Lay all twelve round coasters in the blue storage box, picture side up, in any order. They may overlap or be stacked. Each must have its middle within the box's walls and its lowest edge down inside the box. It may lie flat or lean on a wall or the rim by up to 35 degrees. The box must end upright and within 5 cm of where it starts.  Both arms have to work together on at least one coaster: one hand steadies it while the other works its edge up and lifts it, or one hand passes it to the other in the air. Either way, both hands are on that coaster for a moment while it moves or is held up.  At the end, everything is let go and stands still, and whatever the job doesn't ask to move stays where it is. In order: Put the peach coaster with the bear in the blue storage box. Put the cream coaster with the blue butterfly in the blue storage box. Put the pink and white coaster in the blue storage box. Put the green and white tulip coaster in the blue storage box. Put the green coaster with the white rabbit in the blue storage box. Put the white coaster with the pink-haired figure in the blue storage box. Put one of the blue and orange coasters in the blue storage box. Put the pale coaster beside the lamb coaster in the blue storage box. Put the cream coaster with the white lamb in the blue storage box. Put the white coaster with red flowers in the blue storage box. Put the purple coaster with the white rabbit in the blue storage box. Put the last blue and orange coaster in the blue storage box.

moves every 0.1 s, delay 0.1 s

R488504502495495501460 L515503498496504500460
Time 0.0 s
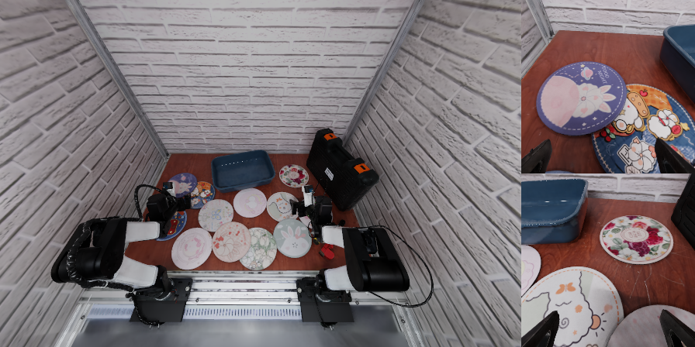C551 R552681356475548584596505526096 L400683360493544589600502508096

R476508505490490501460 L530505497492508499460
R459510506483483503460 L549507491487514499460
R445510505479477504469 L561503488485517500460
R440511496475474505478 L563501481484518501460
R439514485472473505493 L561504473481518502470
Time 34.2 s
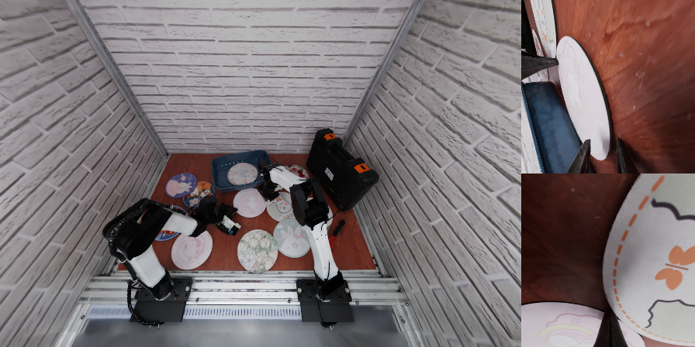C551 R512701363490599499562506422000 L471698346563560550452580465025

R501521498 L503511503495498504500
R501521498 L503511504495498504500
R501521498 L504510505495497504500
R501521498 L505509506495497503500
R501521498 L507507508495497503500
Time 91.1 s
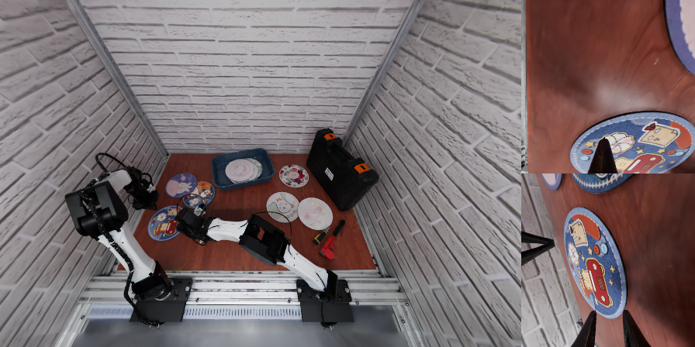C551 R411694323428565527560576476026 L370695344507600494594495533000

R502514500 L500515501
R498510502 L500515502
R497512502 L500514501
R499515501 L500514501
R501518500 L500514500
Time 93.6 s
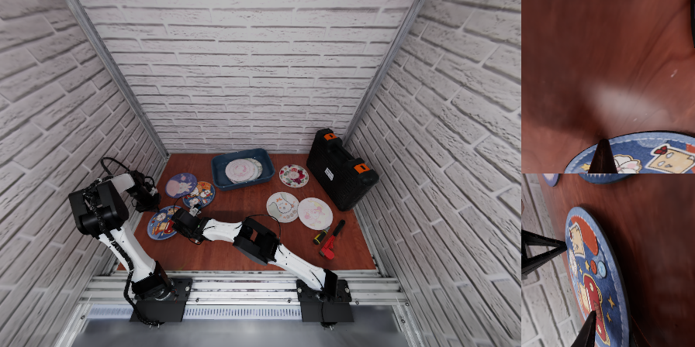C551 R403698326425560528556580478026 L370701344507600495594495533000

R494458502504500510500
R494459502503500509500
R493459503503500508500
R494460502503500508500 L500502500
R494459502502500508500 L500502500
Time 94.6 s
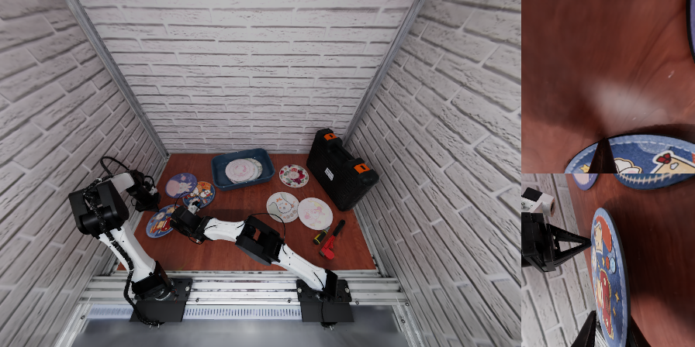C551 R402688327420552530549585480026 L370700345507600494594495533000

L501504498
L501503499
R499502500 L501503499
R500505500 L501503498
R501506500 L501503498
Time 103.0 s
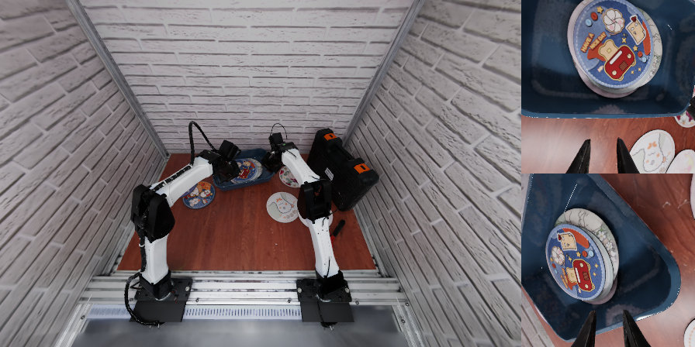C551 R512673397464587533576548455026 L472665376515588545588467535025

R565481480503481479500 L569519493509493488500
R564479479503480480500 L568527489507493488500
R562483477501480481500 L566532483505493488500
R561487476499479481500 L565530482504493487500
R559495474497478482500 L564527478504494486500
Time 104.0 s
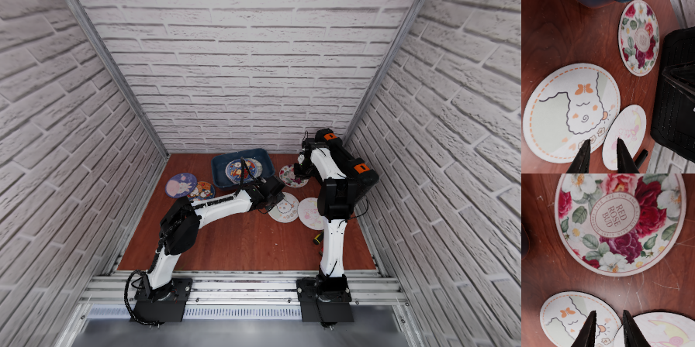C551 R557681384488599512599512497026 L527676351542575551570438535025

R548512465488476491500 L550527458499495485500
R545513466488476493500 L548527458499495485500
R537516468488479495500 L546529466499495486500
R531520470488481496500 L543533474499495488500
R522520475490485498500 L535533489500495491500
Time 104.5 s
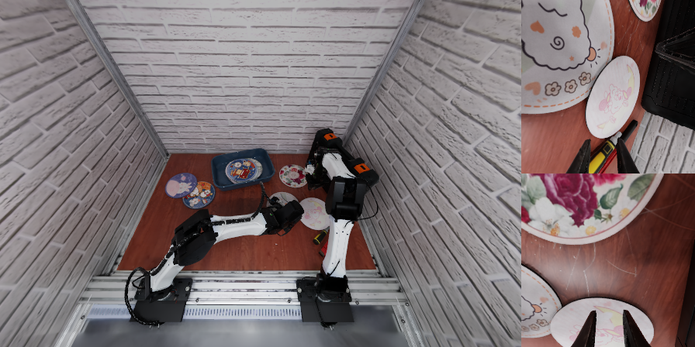C551 R574689374496600497598505521026 L547684331555569547559428537025

R515520480492489498500 L530527500501495493500
R510512487494493499500 L520512508503495494500
R508506492496497499500 L512503509504496495500
R507501495 L506500509504496497500
R507499495 L504502507503497498500
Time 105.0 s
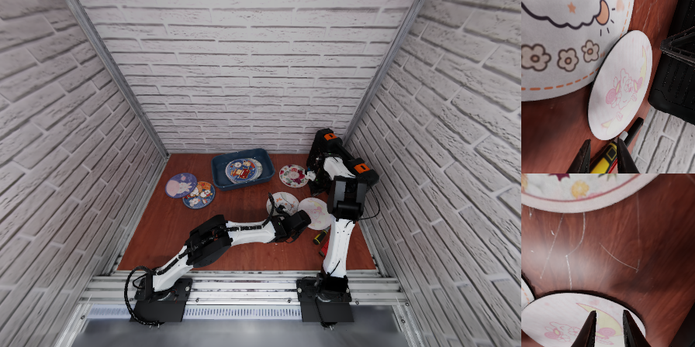C551 R577695369497599490594506533026 L555692328557568546554426541025

R507499495 L503503507503497498500
R507499495 L502506506503497499500
R506499495 L501507505503498500500
R506499495 L501507504
R505499496 L501503502
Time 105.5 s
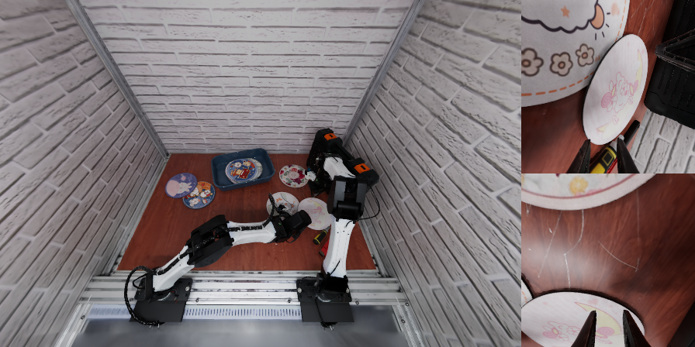C551 R577695368498599489594506534026 L556693329557566549552425541025

R504499498 L501498501
R502498500 L502496500
L501497499
R497499501 L501498499
R496499501
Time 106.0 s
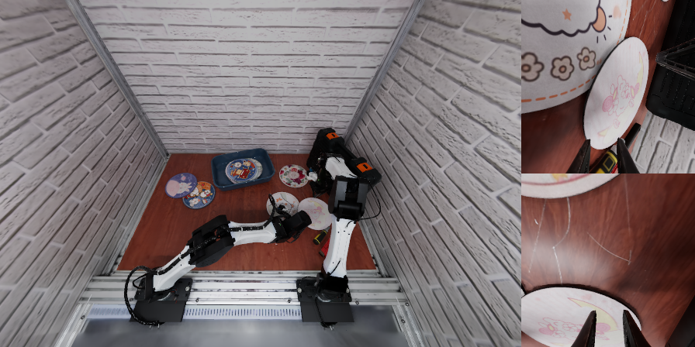C551 R579695367498599488595506532026 L556693330557565550552424540025

R497499501
R497499501
R497499501
R497499501
R497499501
R497499501
R498499501
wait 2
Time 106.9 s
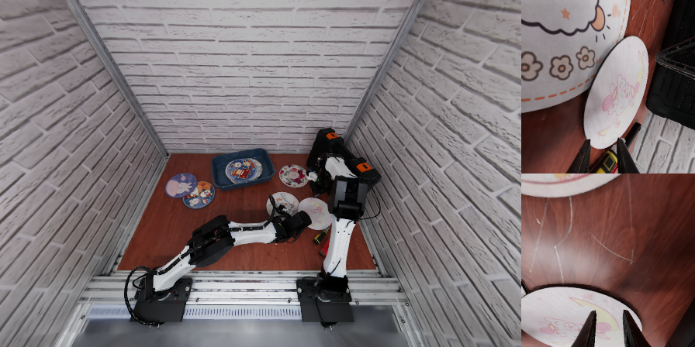C551 R579695367498599487594506532026 L556693330557565550552424540025

hold
hold
hold
hold
R500505499501500500475 L498506497
R499510497501500500475 L496513495
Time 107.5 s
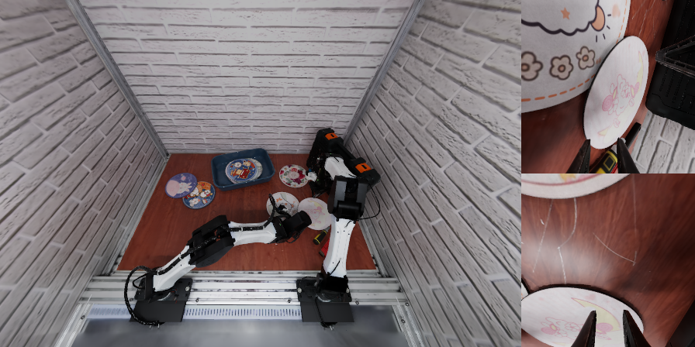C551 R578695367498599487594506533019 L556693330557565550552424540025

R499513496501500500490 L496518495
R499511497 L495522496
R500507500 L496522498
R501505501 L497524500
R501506500 L496525500
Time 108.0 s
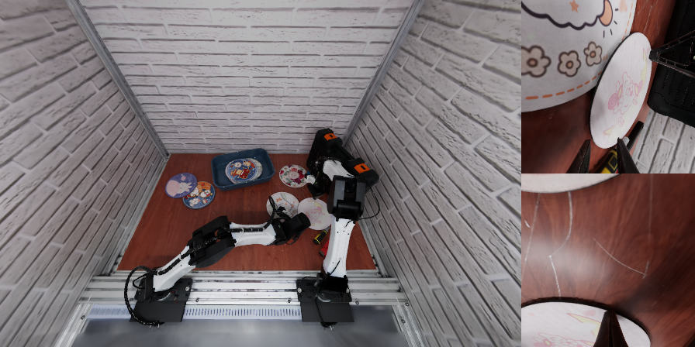C551 R578700367498599488594506533000 L556695329558564550551423539025

R501508498 L495525499
R501513496 L494522499
R501518495 L495519499
R501519495 L495518499
R500520495 L494518499
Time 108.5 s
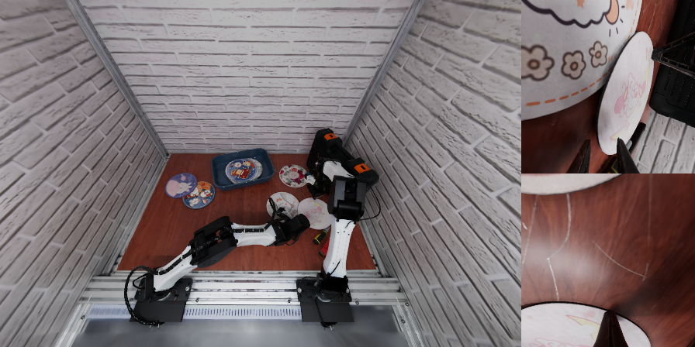C551 R578700367499599490594505533000 L556697329558564550551423539025

R500520495 L496518500
R500519495 L497518501
R500519495 L499517503
R500519495 L502511506
R501519495 L505510508
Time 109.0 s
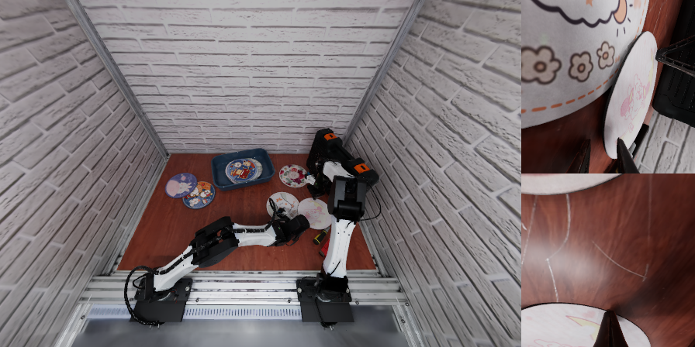C551 R578701367499600490594505533000 L557699329558564550551423539025

R500519495 L505510509
R500519495 L506509509
R500519495 L506508509498500503500
R500519495 L506507510498500503500
R500519495 L506506512498500503500
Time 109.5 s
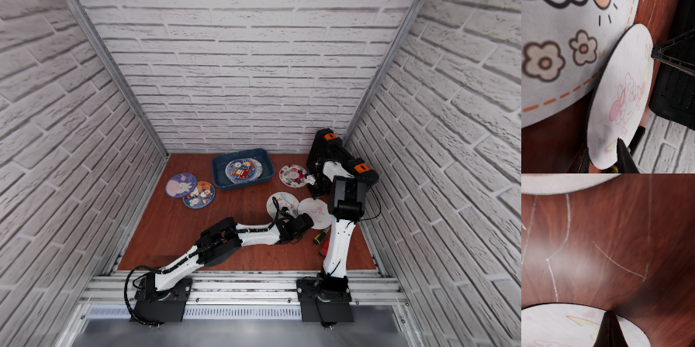C551 R578701367499600490594505533000 L561699331559563550550423538025

R501513495 L502500511500500501500
R500507496 L499494509
R500505496497501501500 L498485509503499497500
R501503496 L500475509505499494500
R501503498 L502466510507499491500
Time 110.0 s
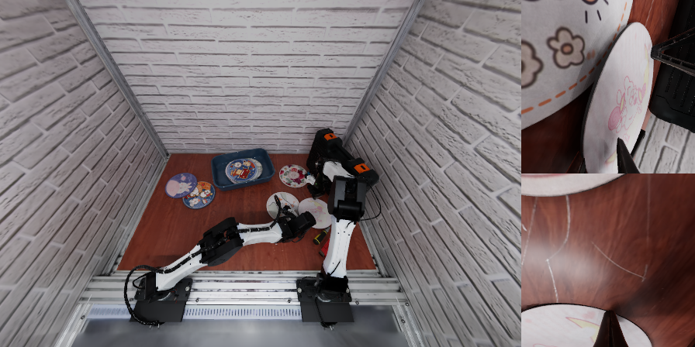C551 R578701367499600491594504533000 L563699332559564550551423538025

R501502498 L503457511509499488500
R501503497 L503458511508499489500
R500503496 L503459511507498490500
R500504495497500501500 L503462510505498492500
R500504495497500501500 L501467509504498494500
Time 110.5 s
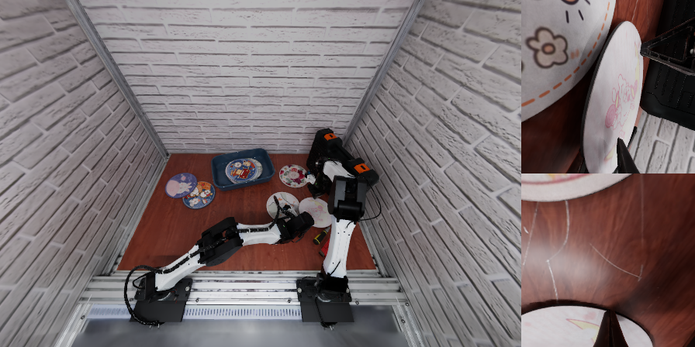C551 R578700367499600491594504533000 L564696333562558552547419534025

R500504495497500501500 L500470509504498495500
R500504495497500501500 L500470509504498495500
R500504495497500501500 L500472508503498495500
R500505496497500501500 L500480507502498496500
R500505496 L499492505
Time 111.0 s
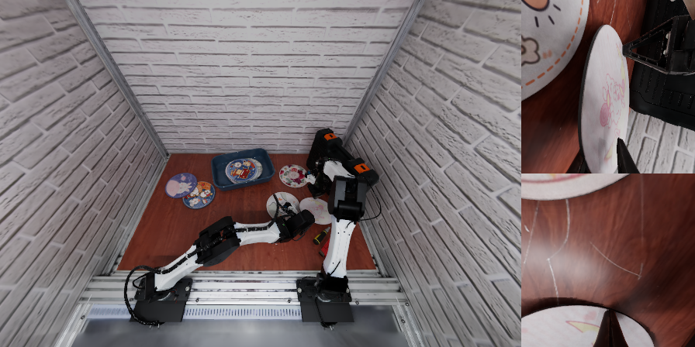C551 R578700367499600491594504533000 L565689334564554554544416532025

R500505497 L499502503
R500505497 L499507500
R500505497 L499507500
R500505497 L499507500
R500505497 L499507500
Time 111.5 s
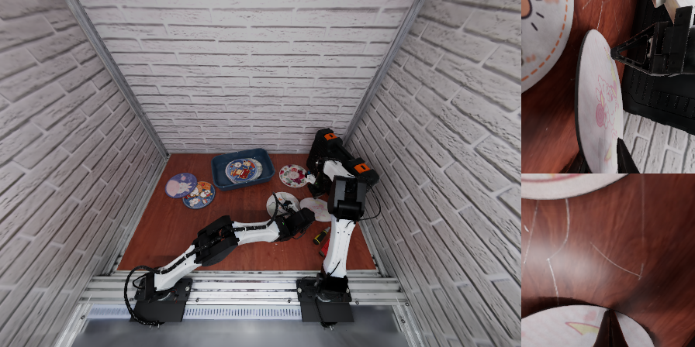C551 R578700367498599490594505533000 L565686335565552556542415531025

R500504497 L499507500
R500504497 L499507499
R500504497 L499507499
R500504497 L499506499
R500504497 L499506499
R500504497 L499506499
R500504497 L499506499
R500503497 L499506499
R500503497 L499506499
R500503497 L499506499
R500503497 L500505499
R500503497 L500504500
R500503497 L500504500
R500503497 L500503500
R500503497 L500503500
R500503497
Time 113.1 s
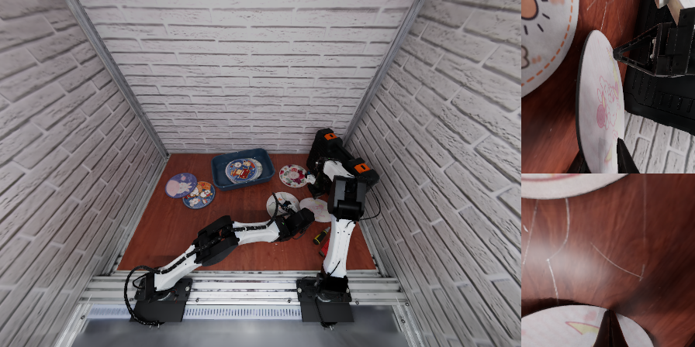C551 R578700367498599490594505533000 L564687335564553556542415532025

R500503497
R500503497
R500503497
R500503497
R500503497
R500503497
R500503497
R500503497
R497492505 L500490500502500498474
R494481513 L499481499503500496474
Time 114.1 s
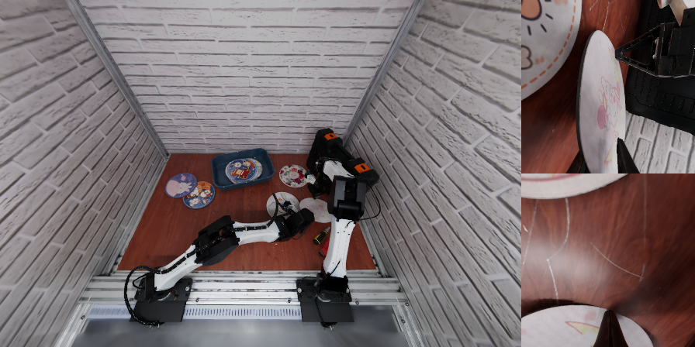C551 R578700367498599490594505533000 L564688335564553556542415532018

R489473522 L492472494504501495489
R483472524 L480474485504502499500
R482462525502501499500 L471466484503502502500
R483452523505502498500 L468456487502502502500
R484442511509504498500 L467448506
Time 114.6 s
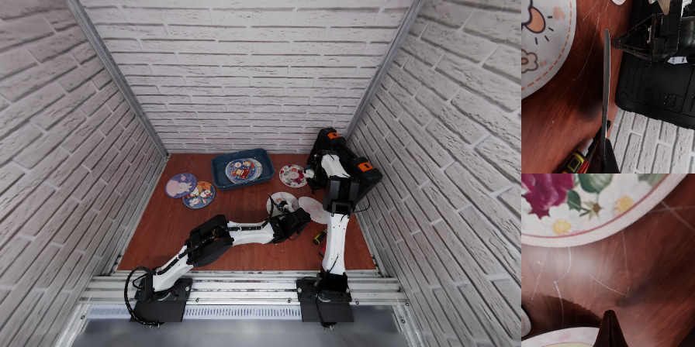C551 R577697375497599486594508532000 L559683333566549557539413530002

R486437503511506497500 L468440522503501500498
R490429493516509497500 L466437541503501500498
R493413491523511496500 L463441548502502501498
R495405487529513496500 L462444547501504502498
R495407487534514496500 L464442543501506501498
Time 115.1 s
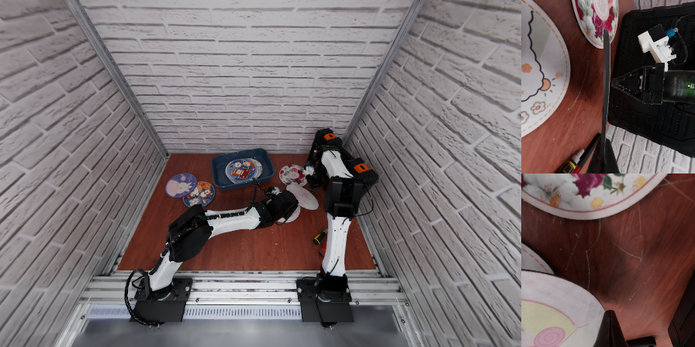C551 R573684369497599488597506525000 L543670348560552560541415532002

R495421482534515497500 L462438537502508500498
R495433478534515497500 L460435534503508500498
R496444475534515498500 L456436530503508500498
R496449475535515499500 L455437529503508499498
R497458477535515499500 L451444527502508500498
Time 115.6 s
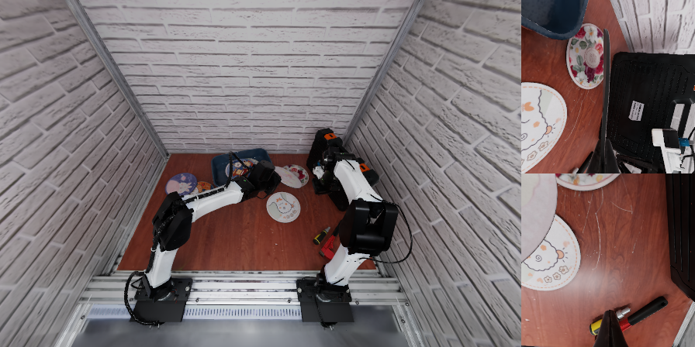C551 R572666351499599512600499509000 L524658370558556560544417534002

R497466479535515500500 L449450526501508500498
R498481487532513500500 L447458524501508500498
R499491494529511500500 L445462522500508500498
R500498507525508500500 L444464519500509499498
R501500515523506499500 L444463518501509498498
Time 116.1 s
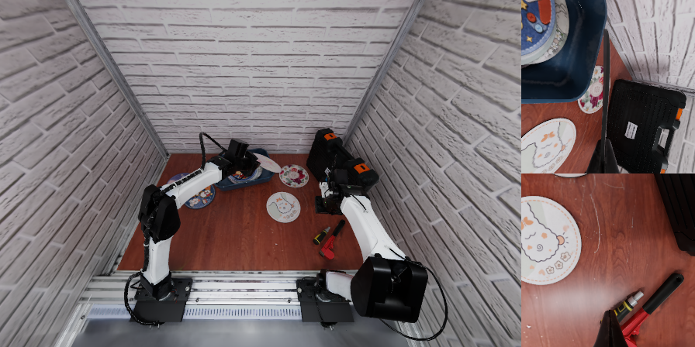C551 R570668334502595531600500494000 L498651387555560558546420538002

R501491522522504498500 L444465514501509497498
R501482524521503498500 L444470511500509497498
R501472526520502498500 L452478506500509497498
R501469524519501498500 L459486504501509496498
R501469521517501498500 L477506502501509497498
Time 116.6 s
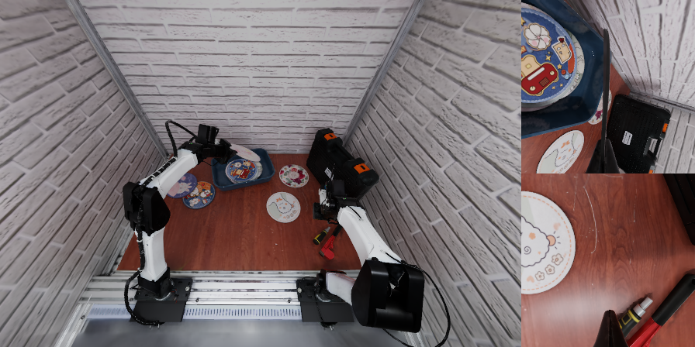C551 R570676333502594535600501491000 L470645398556560557545420540002

R500470518516501498500 L491521501501509497498
R500471517516501498500 L505539502501508498498
R501471517516501498500 L514550503501508497498
R501474515514501498500 L515550507503506497498
R500482511509501498500 L515544509505506497498
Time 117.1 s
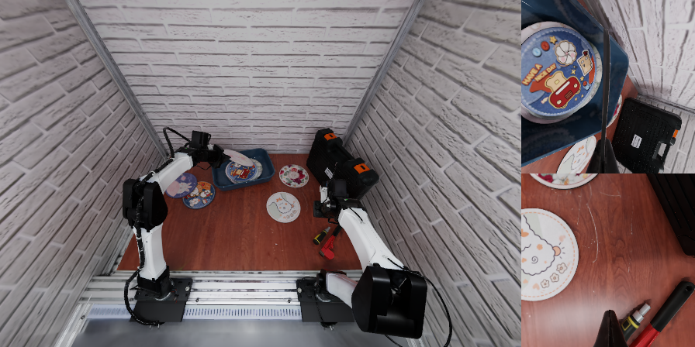C551 R571672336503590543600501490000 L462660400558562553545422543002

R500490507505500498500 L514529509507505497498
R501495504 L514518508508505497498
R501496502 L513504505507505497498
R500497501 L511502500505505498498
R500497501 L510500497503504498498
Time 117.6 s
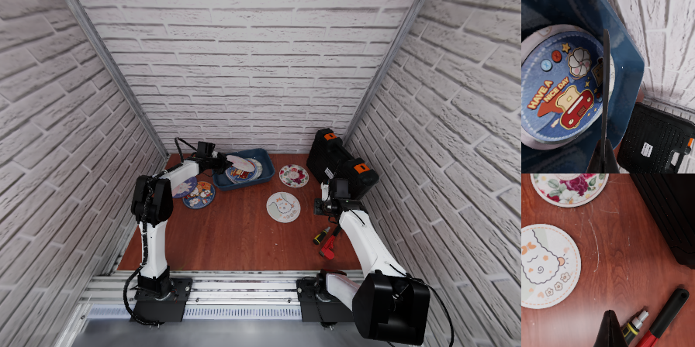C551 R571669338504587548599502490000 L464672404559560554545420540002

L510499496502504499498
L510499495501504499498
L509499495501504499498
L509499495501504499498
L508499496501504499498
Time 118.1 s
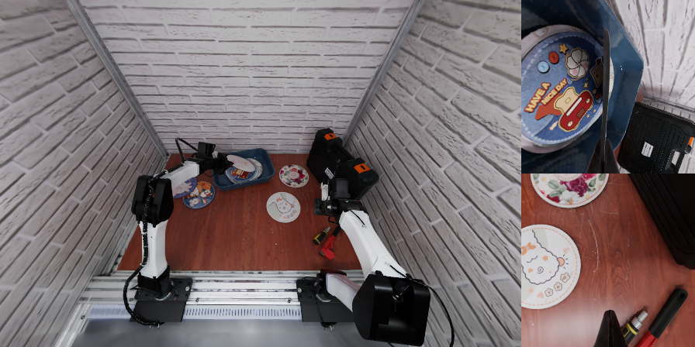C551 R571669338504587549599501490000 L464673404560559554545419538002

L506498497
L503498499
hold
hold
hold
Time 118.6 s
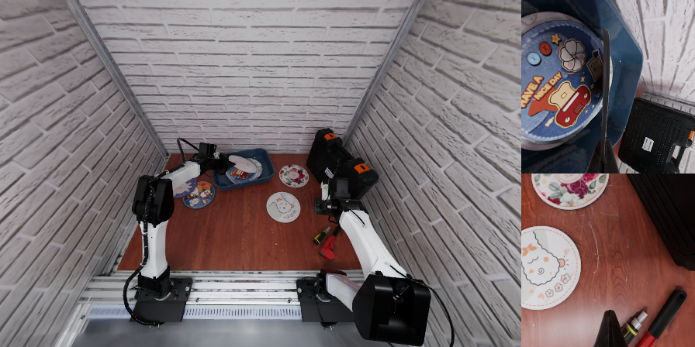C551 R571668339504587549599501490000 L467673403562558553545419536002

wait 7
R499502502498504503500 L499500501499499501524
R497502504496507506500 L499502501498499503524
R495504508494512510500 L496511499496499505518
R493507509492516512500 L493520496494499508500
R492509509491519513500 L490530493491499511500
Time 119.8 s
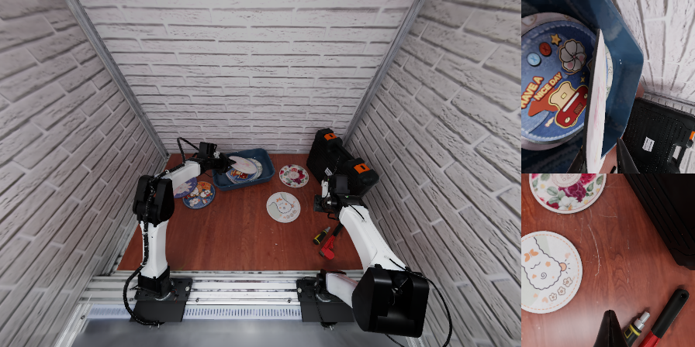C551 R571668341504588547599504484000 L466673403561559552546420537024

R491510508491520514500 L488537491489499513500
R491511507490521514500 L488532492487499515500
R490512507490522514500 L489526492487499517500
R489512507489522514500 L490511489488499516500
R489513506489522514500 L490502483489500515500
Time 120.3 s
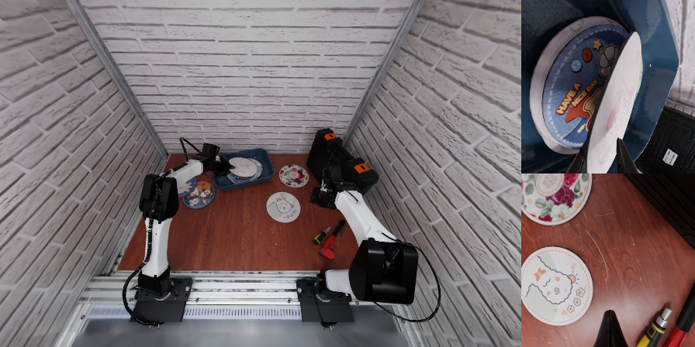C551 R569670346501593537591514462000 L463683402553572545556431546025

R489514506489523513500 L496493475491502511500
R488515505488523512500 L501486471494503507500
R488516504488523512500 L517478465498507503500
R488516504488523511500 L530466460503509499500
R489517503487524510500 L543457456507512496500
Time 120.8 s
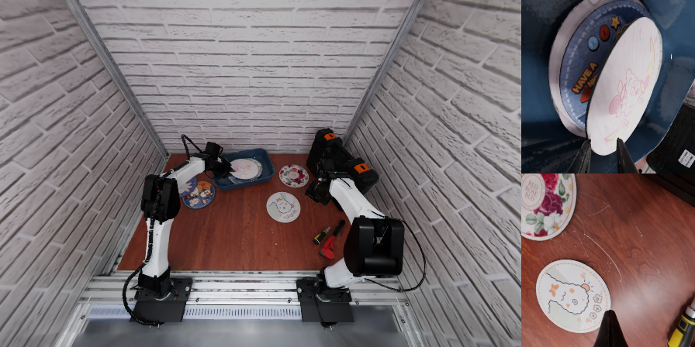C551 R566673352498596528576520438000 L465683394548580536564440548025

R489518503487524510500 L550455455509514494500
R489519502486524509500 L552462455509514492500
R489520500486524508500 L551471455508514491500
R489520500486524508500 L548485453506514491500
R489521499485524507500 L548493453505515491500
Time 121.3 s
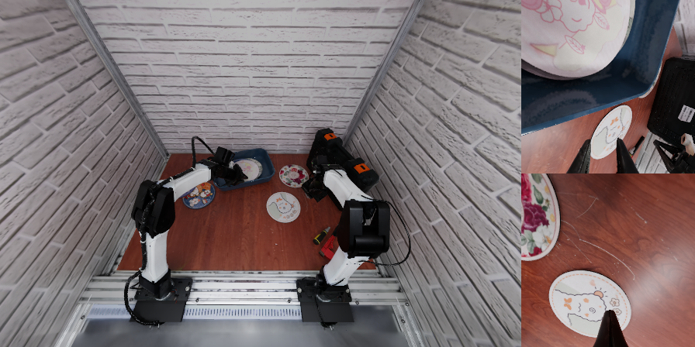C551 R563678356495598518556518419000 L485674376560574531568433531025

R489522498485524506500 L545500452504514491500
R489523498485523505500 L544504452503514491500
R490525495486521505500 L539507455503513491500
R491526495486520504500 L535508460503512491500
R493528493487518503500 L527513472503508492500
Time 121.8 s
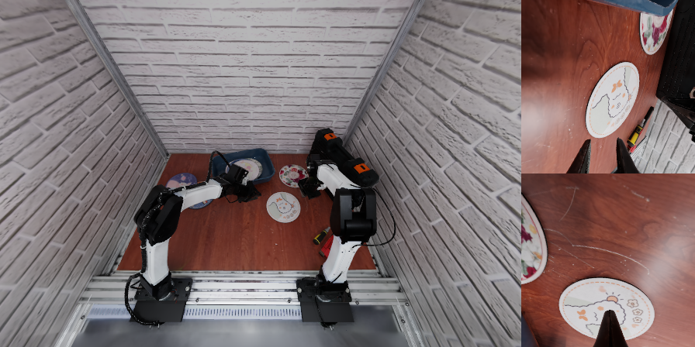C551 R559684360492599508533510406000 L502683356569570517568429517025

R493530494488516502500 L521520483503505493500
R494527492490512502500 L515522493502503495500
R495524493492510502500 L510528497
R497517493494507501500 L505520497
R497513493495505501500 L503510497
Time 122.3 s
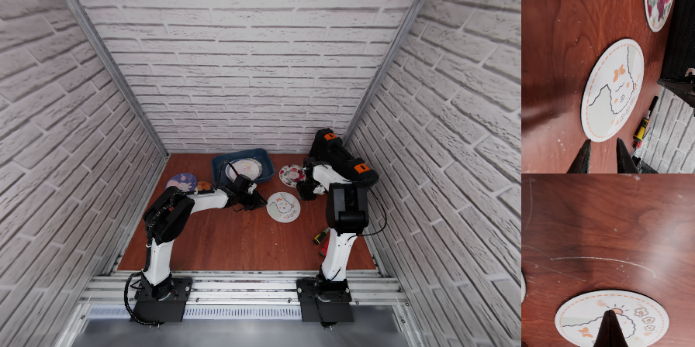C551 R558692359491600501519502402000 L509691350574565514565424510025

R498511492495503501500 L502502496
R498511491495502501500 L501501496
R498511491495502501500 L500503495
R498511491495502501500 L500503494
R498510491495501501500 L500503494
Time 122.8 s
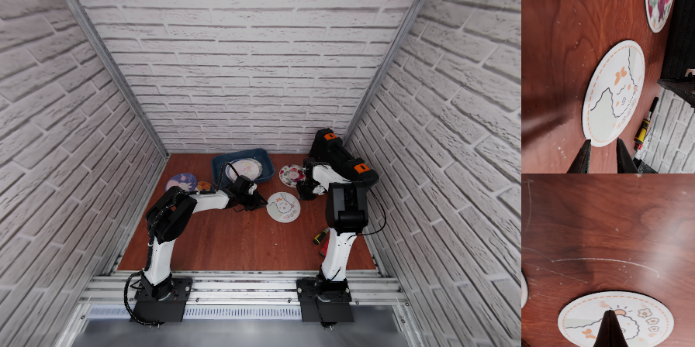C551 R558692360490600501516503401000 L509692351575564515564423509025

R499508492496501500500 L500503496
R499505493 L499501498
R500502495
R500501497
hold
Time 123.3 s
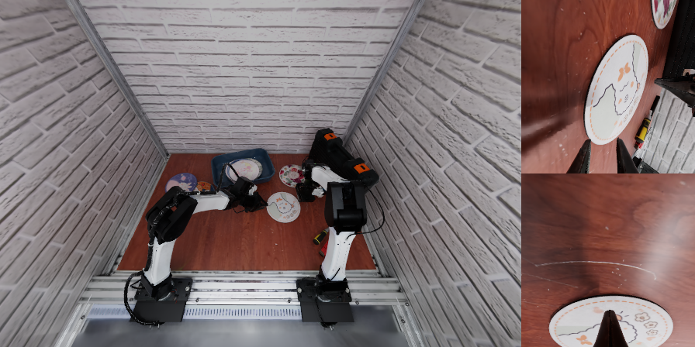C551 R557695358490599498515500401000 L510693349575565514564424510025

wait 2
R500505498 L498506501
R498510498 L496513502
R498513499 L497518502
R499513503 L499520502
R500511505 L499520502
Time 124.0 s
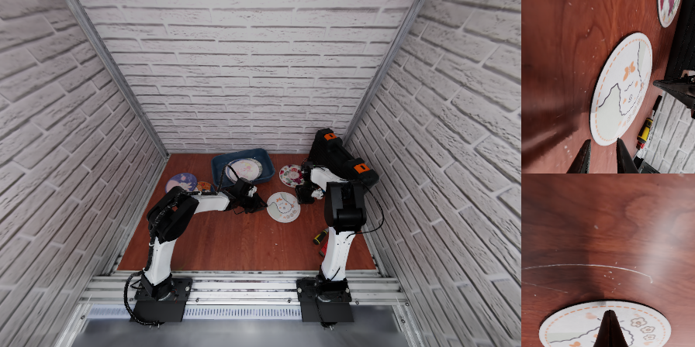C551 R556697356490599496516498401000 L509696349575565513564424511025

R500510505 L499518503
R501510504 L500513503
R501511503 L500510503
R501513501 L498510502
R502518498 L497510501
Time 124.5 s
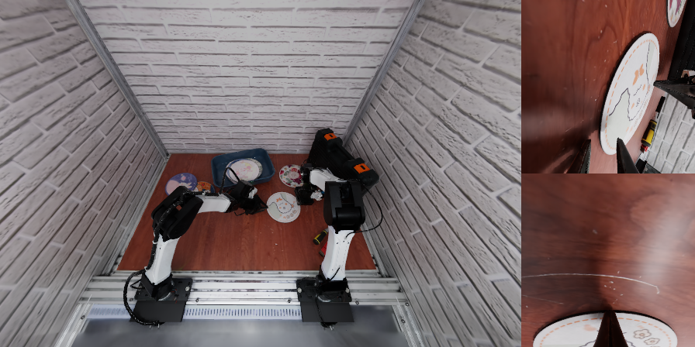C551 R556700357490599496515498401000 L510699349576564513563423510025

R502518498 L497510500
R502517498 L497510500
R502517498 L498510500
R502517498 L500510500
R502516498 L502510500499499503500
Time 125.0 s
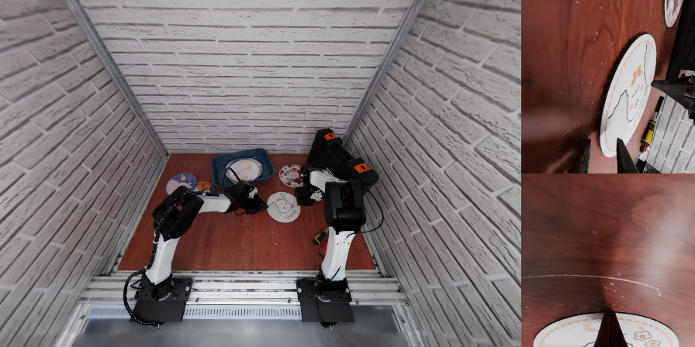C551 R556701357490599498515500401000 L510699350577562514562422509025

R502516498 L504510501499499503500
R502516498 L507509502498499504500
R502516498 L509509502498498504500
R502516498 L511508501498498504500
R502516498 L512507499498498504500
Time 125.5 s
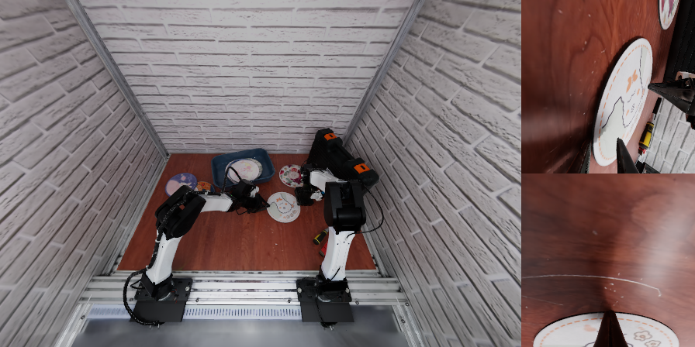C551 R556701357490599498515500401000 L513699351578561514561421508025

R502516498 L513506499497498504500
R502516498 L515504499497499504500
R501511499 L512498498498499503500
R501507500 L508492498498499501500
R501505500 L506483498499499497500
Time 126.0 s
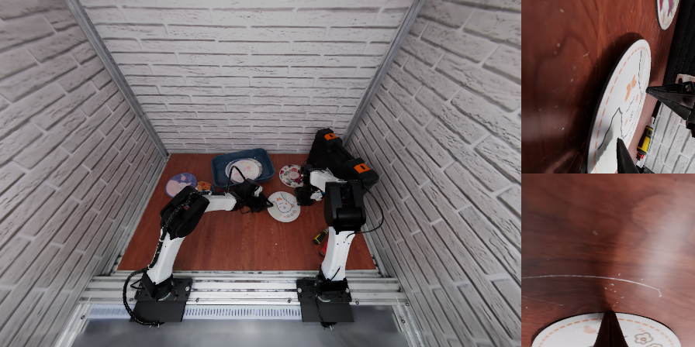C551 R556701357490599498515500401000 L517699352577562514562422508025

R501503501 L506474499500499494500
R501502502 L509465499501499490500
R501502503 L511456500503499486500
R501502503 L511457501503500488500
R501502503 L511457503504500489500
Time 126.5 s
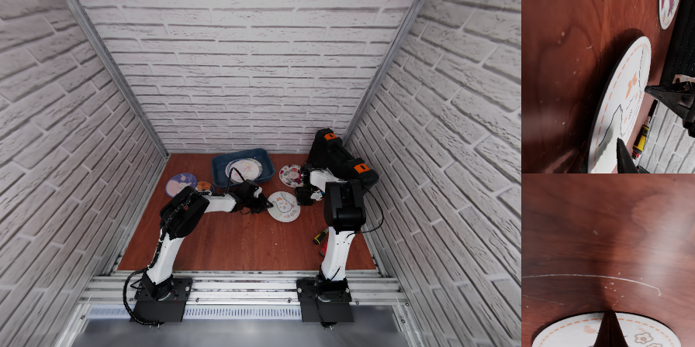C551 R556701357490599498515500401000 L517698351579560514559420512025

R501503503 L511459505505501491500
R501503503 L510460505506501492500
R501503503 L509461505506501492500
R501503502 L509461504506501492500
R501503502 L509464504506501493500
